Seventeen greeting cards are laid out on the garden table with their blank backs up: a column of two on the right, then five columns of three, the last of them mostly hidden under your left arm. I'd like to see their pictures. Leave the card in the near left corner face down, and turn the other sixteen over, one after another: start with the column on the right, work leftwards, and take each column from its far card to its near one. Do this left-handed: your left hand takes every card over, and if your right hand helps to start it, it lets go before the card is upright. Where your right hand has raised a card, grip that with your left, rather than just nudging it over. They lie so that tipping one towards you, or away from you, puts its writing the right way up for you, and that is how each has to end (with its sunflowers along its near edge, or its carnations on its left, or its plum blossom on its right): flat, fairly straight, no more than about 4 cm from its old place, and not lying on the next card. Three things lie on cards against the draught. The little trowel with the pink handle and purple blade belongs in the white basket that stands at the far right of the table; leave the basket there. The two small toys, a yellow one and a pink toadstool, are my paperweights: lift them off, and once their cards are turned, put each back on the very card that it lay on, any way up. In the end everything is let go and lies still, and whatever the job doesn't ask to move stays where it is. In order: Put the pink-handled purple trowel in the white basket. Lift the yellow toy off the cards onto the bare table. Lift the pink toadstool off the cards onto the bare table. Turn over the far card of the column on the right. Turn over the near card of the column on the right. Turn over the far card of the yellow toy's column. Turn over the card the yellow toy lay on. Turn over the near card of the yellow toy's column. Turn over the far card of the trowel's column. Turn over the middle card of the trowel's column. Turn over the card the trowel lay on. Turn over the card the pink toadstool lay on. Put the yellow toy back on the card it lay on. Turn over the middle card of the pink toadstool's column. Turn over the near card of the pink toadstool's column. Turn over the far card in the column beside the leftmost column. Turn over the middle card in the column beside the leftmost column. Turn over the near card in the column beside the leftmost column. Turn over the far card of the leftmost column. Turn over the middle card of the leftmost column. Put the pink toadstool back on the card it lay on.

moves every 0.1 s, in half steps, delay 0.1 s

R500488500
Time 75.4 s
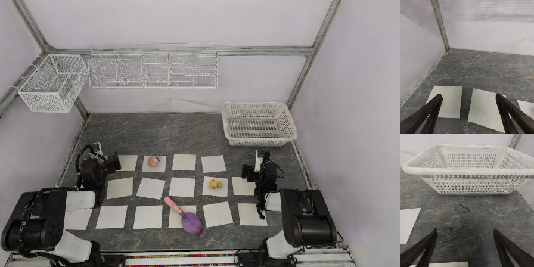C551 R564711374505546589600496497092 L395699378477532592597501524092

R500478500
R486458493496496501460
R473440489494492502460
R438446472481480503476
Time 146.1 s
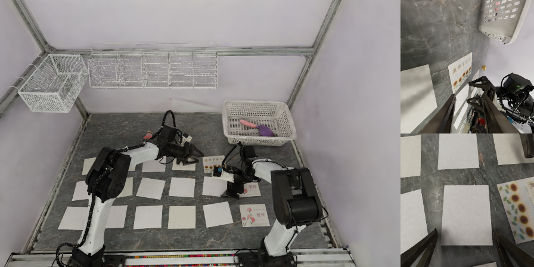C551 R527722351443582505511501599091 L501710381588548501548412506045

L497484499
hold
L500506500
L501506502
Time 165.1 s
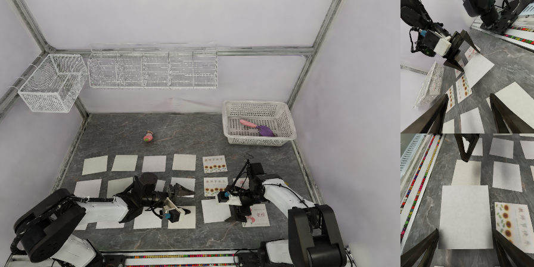C551 R525711323431572492488499599088 L493699325594533505476576439071

R484466498496504519500 L508488480599522496500
R491474501498504511500 L524490489583518494500
R494480502500504507500 L537492494569514494500
R497482502501504504500 L555502503545506496500
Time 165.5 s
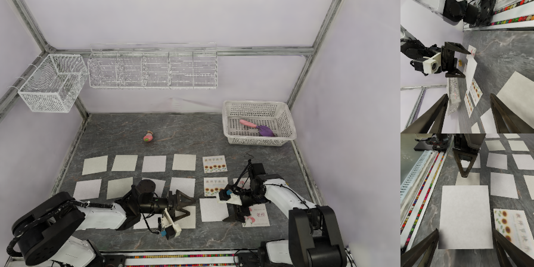C551 R522708322425566491489501599088 L495698319596528506473595485071

R497484502 L567514510526500499500
R497488502 L564510519516496499480
R499492503 L553500525511494495480
R499494503 L533496521507494496489
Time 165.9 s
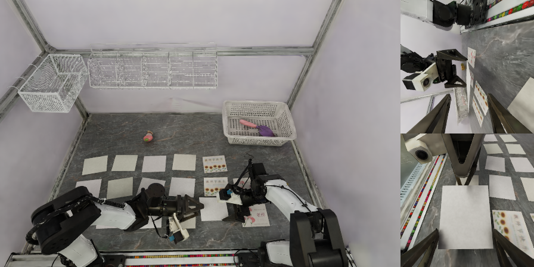C551 R522707322424564492491501600088 L502701319596529505471596495057

R499496503 L522498514503494498500
R501496504 L516498509
R499498503 L514498507
L514498507
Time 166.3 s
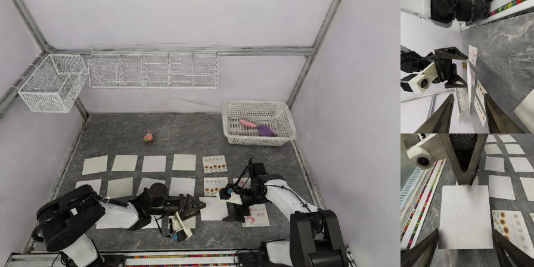C551 R522706322424564493491501600088 L504701320596528507472596496052

L514498507
L512500507
L506502505
L502502503
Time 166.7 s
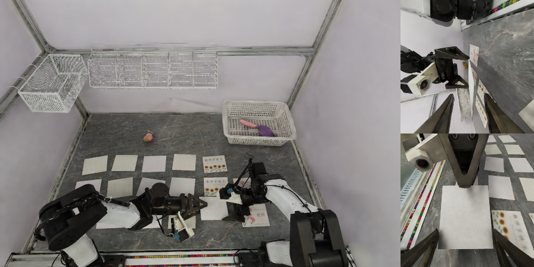C551 R522706322424564493491501600088 L505701321596528508473596497052

hold
hold
hold
hold
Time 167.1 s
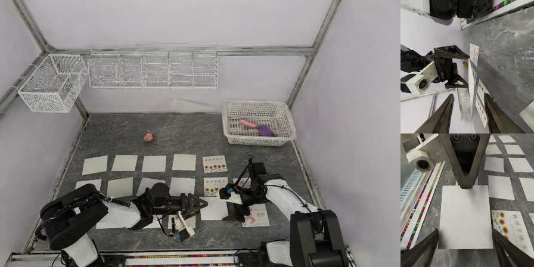C551 R522706322424564493491501600088 L505701321596527509473596497052

L500500500500502500460
L500500500500502500460
L501500497500502500467
L499502498500502500487
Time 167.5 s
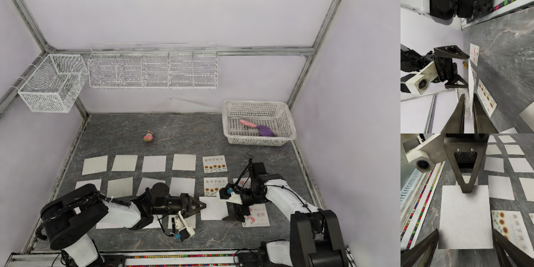C551 R522706322424564493491501600088 L505701321596528509473596496007

hold
hold
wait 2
R501502502500498500504
hold
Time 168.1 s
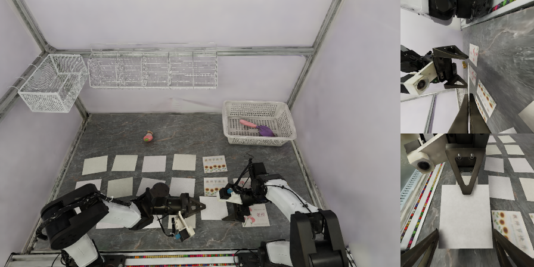C551 R522706322424564493492501600088 L505701321596528509472596496002

hold
hold
hold
L501496497
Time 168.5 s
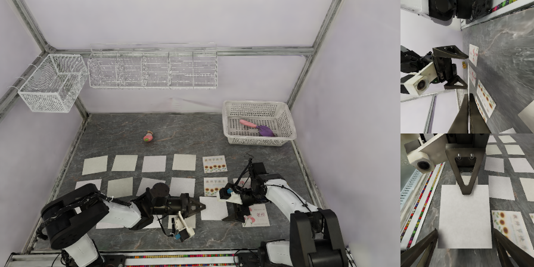C551 R522706322424564492491501600091 L505701321596528508472596496002

R508494502 L501496497
R516486502 L501496497
R547480505501506497500
R571478505501510494500
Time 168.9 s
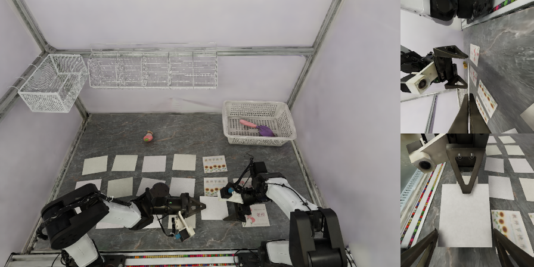C551 R523705323423564492491501600091 L506700321596526509474596497002

R593486516500512490500 L499506496482496502499
R599498515494508485500 L499508503466488504499
R574508537490500482500 L503506505429476502499
R546508561489494481500 L508502504397468502499
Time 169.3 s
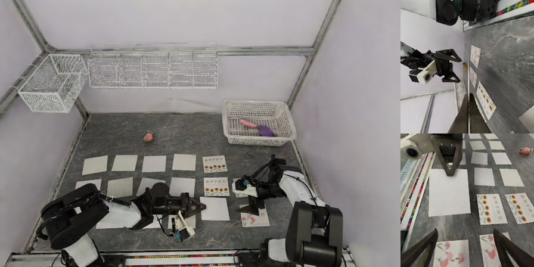C551 R538702331426567504502497600091 L506700320596527507474596488002

R504506577490492482500 L512492507370458501499
R477506581492494484500 L512484507353452501499
R453508570490500485500 L512480507344446502499
R444510567489506488500 L510482508338442504499
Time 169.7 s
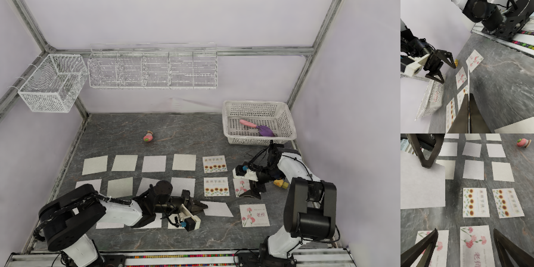C551 R540702345431572500497496600091 L508699321595530505481571432002

R440510565489510488500 L510492508335438506499
R438510566489514488500 L508498509336436507499
R440508568490514490500 L507506507336432507499
R438508569492514488500 L507510507339430508499
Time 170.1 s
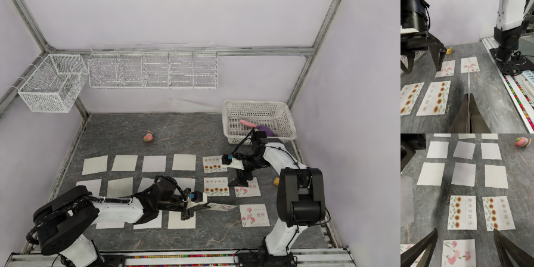C551 R529703357434575499496498600091 L510698321593536503503501400002

R439510570492514488500 L508512509340428507499
R438510569492514488500 L511512512343426507499
R438510569492514488500 L511516512349426508499
R438510569492514488500 L511524512354428509499
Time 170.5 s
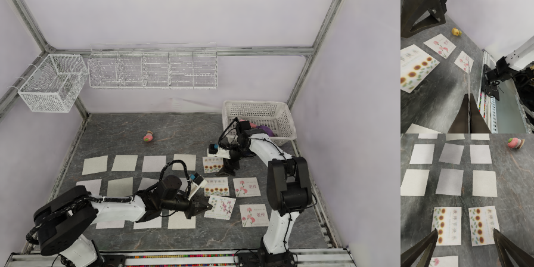C551 R518703369437577501498498600091 L511698321591541502532432434002

R437512567492514488500 L507548510381438510499
R434514564492512488500 L504566509406448511499
R424524549492512488500 L501574509441464509499
R414534537490512490500 L502572511470476506499
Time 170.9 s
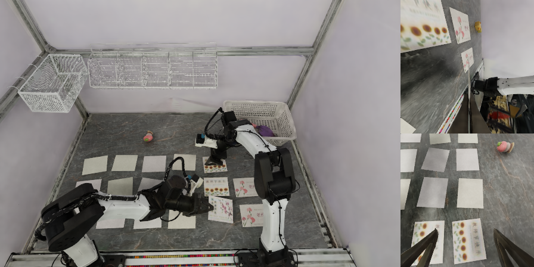C551 R507703381439579503501497600091 L512705320589546500546411492002

R416554516492510491500 L500552510489484502499
R421566508493510493500 L500536510500488500499
R452564504494510495500 L500516510504492499499
R474554508497510495500 L500510510507492500499
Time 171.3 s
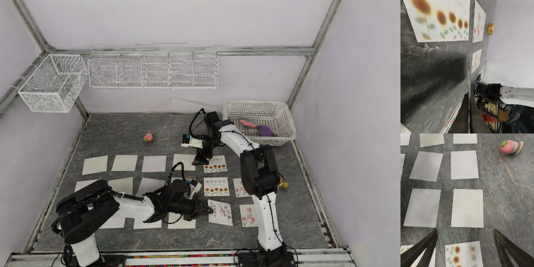C551 R492711383442581500501501600091 L513712320588547500547412505002

R492544510499510496500 L498512508507494503540
R499544506499508496500 L496514508505494504540
R502544499498506497500 L495516506506494505530
R501542497495506496500 L495516506506494505506
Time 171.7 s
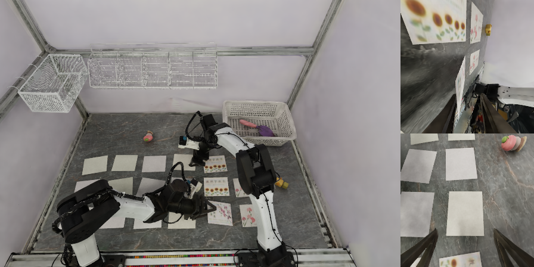C551 R491713384442581502503500600091 L513711321589546501546411505041

R502534496495504496500 L496516505505494504500
R501528497495504496500 L497514502505496504500
R502524496497504495500 L497508502
R502522496497504495500
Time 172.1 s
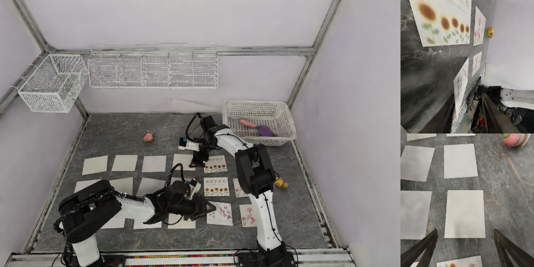C551 R491716384442581502504500600091 L512713321588548504547412505045

R502522496497504495500
R501522494495504496500
R501520494495504496500
R501516494
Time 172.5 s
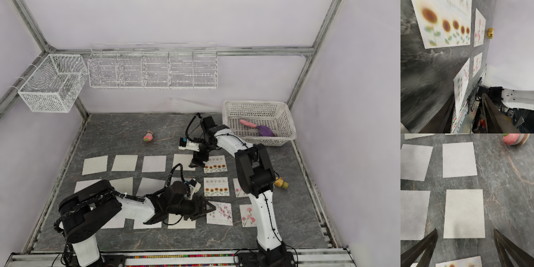C551 R491717384442582502505501600091 L512713322588548505548412504045

R499508496
hold
hold
hold
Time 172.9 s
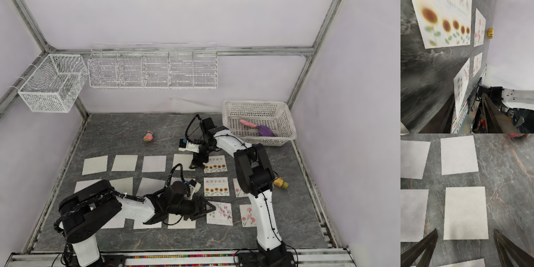C551 R491718384443582502506502600091 L512713322588548505548412504045

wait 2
R500506500 L492496498
R502516499 L484496498
R502520499 L466490499
R500520500 L454478500
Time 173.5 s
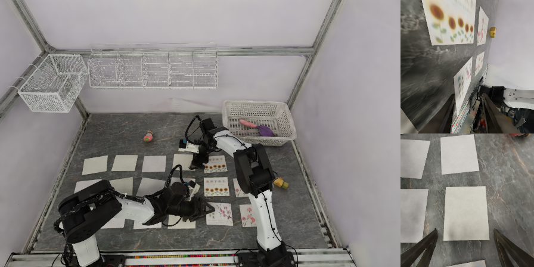C551 R492720383443582502506502600091 L510715320587549503549413504045

R499516503 L452462504
R498510504 L456454506
R499506503 L471460503
R498504501 L478472500
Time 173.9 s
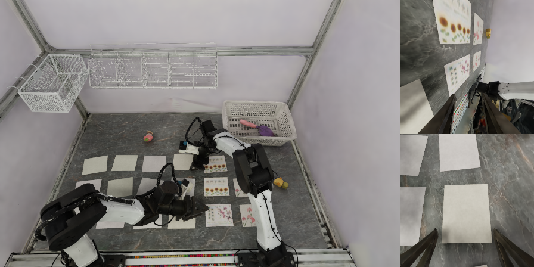C551 R491722384443582502506502600091 L504708321589546505546411502045

L484490498495502503500
R500504500 L487502499493502504500
R500504500 L491502501495500503500
L492500503
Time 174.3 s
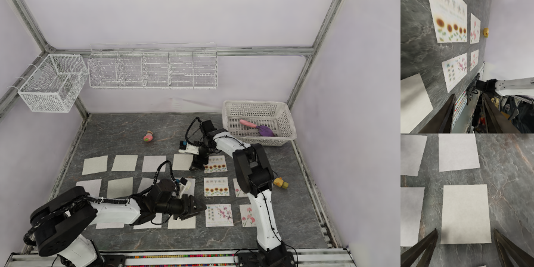C551 R491722384443582502506501600091 L503707320588547504547412503045

L493496504
L495496503
L496496505
L498496504
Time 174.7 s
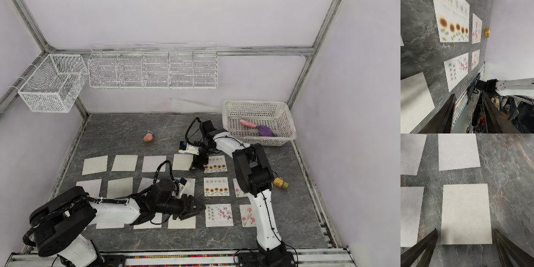C551 R491722384443582502506502600091 L502707320588548504547412504045

L499496503
L501496502
L503494501
L503496501
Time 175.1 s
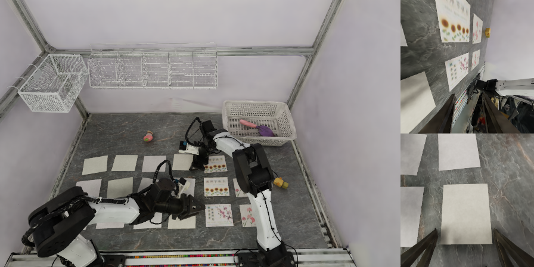C551 R491722384443582502506502600091 L502707320588548504548412504045

L503496501
L504496502
L503498501
L504498502
L503496501
L503498501
R500500500 L503498501
L503498501
R500502500 L501498502
hold
R500504500
R500506500
R500506500
R500510500
R502514499
R502512499
R501508497
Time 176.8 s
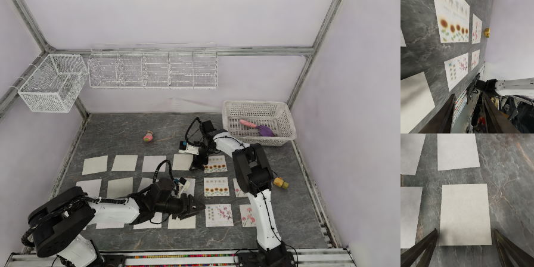C551 R491723384443582502506501600091 L502707320588548504547412504045

R501508497
R501508497
R501508497
R501506497
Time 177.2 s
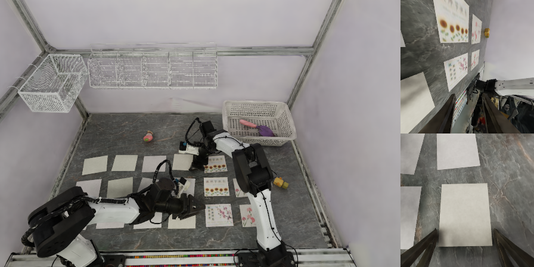C551 R491723384443582502506501600091 L502707320588547504547412504045

R501506497
R502504496
R502504496
R502504496
